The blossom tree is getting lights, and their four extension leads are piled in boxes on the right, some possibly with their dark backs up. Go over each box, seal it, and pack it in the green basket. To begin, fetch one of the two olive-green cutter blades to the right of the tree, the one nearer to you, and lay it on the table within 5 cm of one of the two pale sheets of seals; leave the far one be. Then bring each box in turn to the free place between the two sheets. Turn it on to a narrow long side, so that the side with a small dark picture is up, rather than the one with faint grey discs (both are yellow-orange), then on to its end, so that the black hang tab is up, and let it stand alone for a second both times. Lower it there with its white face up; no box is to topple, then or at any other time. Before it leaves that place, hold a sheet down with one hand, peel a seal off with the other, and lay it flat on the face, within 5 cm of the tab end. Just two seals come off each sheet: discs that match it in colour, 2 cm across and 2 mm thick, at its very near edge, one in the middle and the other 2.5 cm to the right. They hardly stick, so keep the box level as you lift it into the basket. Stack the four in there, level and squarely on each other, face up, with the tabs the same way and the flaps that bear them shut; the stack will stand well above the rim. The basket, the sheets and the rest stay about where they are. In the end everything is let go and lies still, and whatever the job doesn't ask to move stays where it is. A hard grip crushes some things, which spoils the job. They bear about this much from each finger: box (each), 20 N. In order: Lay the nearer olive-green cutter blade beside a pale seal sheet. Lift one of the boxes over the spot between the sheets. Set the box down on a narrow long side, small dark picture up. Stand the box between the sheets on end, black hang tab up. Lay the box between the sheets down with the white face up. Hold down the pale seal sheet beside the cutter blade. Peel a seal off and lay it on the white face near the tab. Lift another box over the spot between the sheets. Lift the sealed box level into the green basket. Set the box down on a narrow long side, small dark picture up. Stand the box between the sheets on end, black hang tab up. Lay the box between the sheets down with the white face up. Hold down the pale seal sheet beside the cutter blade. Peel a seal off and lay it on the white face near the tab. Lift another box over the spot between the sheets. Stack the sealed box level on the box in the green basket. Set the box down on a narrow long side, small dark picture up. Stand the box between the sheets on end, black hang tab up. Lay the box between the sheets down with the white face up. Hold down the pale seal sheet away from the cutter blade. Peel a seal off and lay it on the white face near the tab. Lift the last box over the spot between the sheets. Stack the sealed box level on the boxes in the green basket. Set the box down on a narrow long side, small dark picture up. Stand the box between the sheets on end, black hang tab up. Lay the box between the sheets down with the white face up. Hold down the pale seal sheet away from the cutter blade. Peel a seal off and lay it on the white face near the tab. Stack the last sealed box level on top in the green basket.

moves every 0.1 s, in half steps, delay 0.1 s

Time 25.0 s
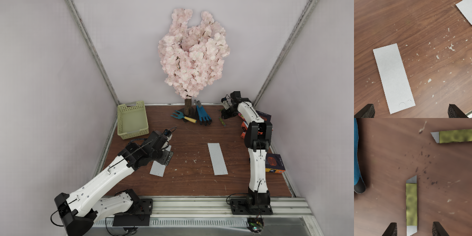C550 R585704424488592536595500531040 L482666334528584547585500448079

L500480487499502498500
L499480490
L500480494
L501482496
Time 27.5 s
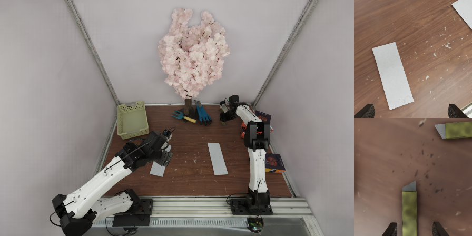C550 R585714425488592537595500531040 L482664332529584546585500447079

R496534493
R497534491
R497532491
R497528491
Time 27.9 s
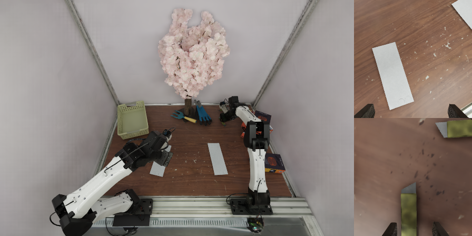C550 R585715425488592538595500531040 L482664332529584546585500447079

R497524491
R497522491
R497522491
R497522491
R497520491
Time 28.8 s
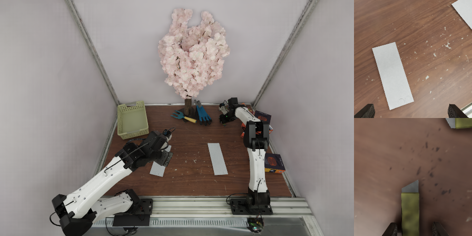C550 R585718424488592536595500531040 L482664332529584546585500447079

R499504496
R499504496
R499504496
R501502496
R501504496500500500472
R501502496500500500472
R497504492498500501485
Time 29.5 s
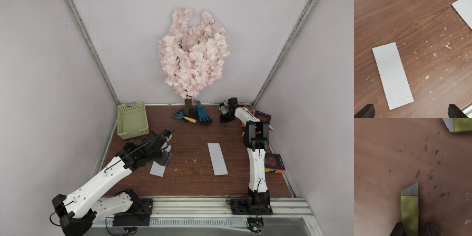C550 R585718425489592538595499531022 L482664332529584546585500447078

R499504490
R499504490
R499504490
R499490490496500501506
R499478490
R499460490
R499440492
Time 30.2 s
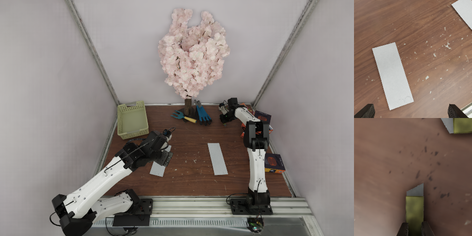C550 R585718425489592538595499531016 L482664332529584546585500447078

R499432496
R500426506
R499436511507500502500
R500446513507500502500
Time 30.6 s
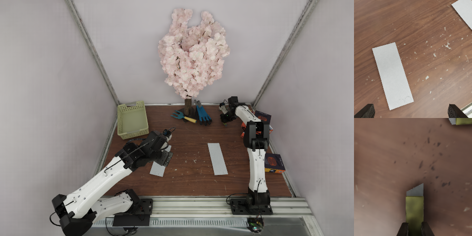C550 R585715422489594533595501531016 L482664332529584546585500447078

R498452513509500501500
R499454517511500501500
R499456517511500501500
R499456517511500501500
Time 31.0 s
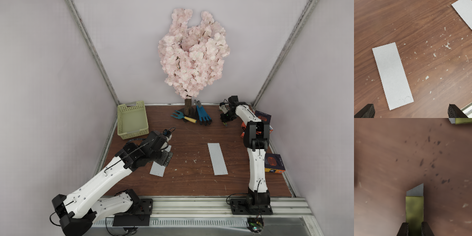C550 R584714422489594532595501531016 L482664332529584546585500447078

R499458517511500501500
R501464515509500501500
R501474508507500502500
R499478504
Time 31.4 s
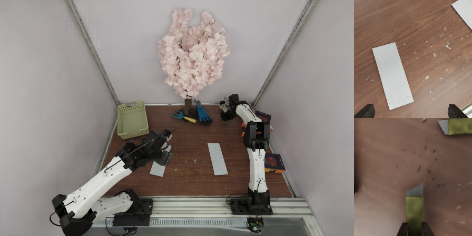C550 R584712424489593534595500531016 L482664332529584546585500447078

R501482502
R501486502
R501490502
hold
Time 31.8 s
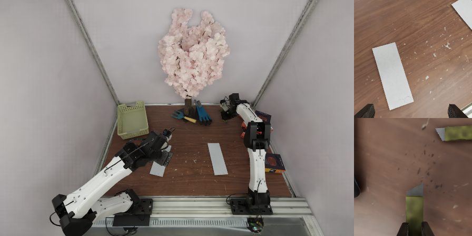C550 R584709424488592536595500532016 L482664332529584546585500447078

R502508499
R502508499
R502508499
R502508499
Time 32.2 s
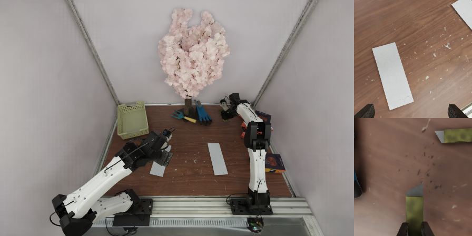C550 R584708424488592537595500532016 L482664332529584546585500447078

R502506499
R502506499
R501506497
R501506497
R499504498
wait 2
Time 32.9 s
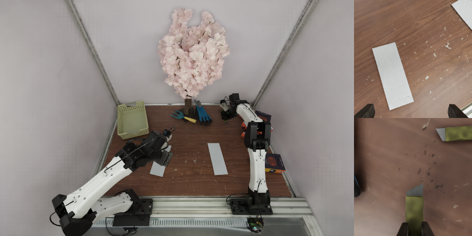C550 R584709424488592536595500532016 L482664332529584546585500447078

hold
R499494490
R499486477
R496474457
R497456446504502499500
R494452439506506500500
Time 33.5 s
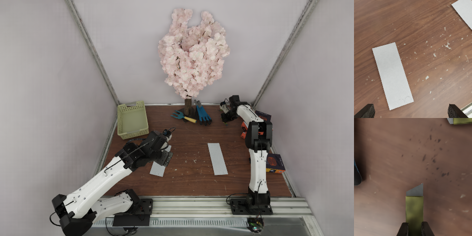C550 R584710418488594533595501532016 L482664332529584546585500447078

R491458435508508499500
R489476430506510500500
R487492429506512498500
R489498430506514498500
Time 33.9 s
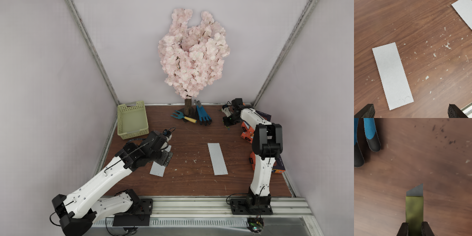C550 R583705405488593534596501530016 L482664332529584546585500447078

R492496431508516497500
R492492433508516497500
R495490434508516497500
R493492435508516497500
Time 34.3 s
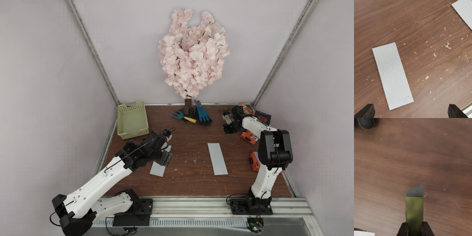C550 R581706390490593534597501525016 L482664332529584546585500447078

R494496430506516498500
R495500428506516498500
R495500428504516499500
R497500427504518499500
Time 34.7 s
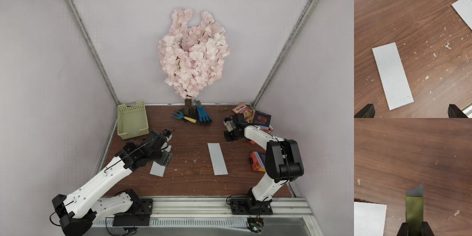C550 R580705376492593536598501520016 L482664332529584546585500447078

R496502425503518497500
R496504423503518497500
R498504423503518497500
R498506425501518497500
